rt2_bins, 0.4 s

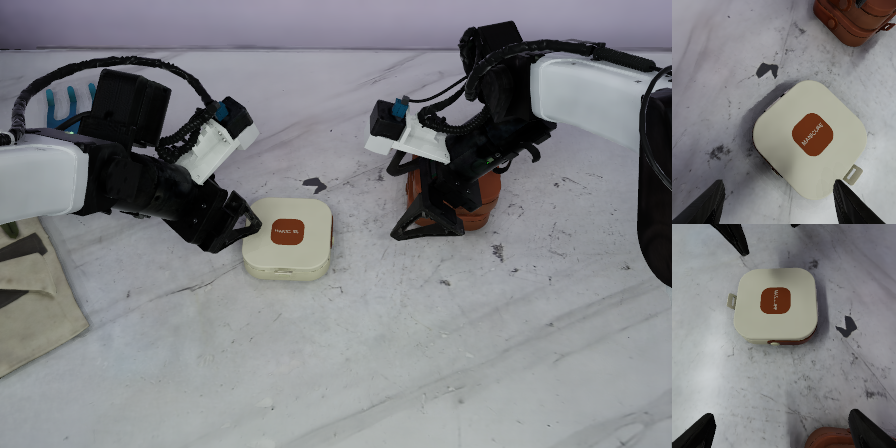R 393 -68 81, -5 68 -73, 100 0 -7, 94. L 380 129 79, 38 -52 -77, -71 -69 11, 75. Camera -119 -3 724, 59 1 -80, 1 -100 -1

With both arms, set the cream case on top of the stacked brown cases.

0 117 164 108 124 128 130 3 137 143 112 101 92 20 3
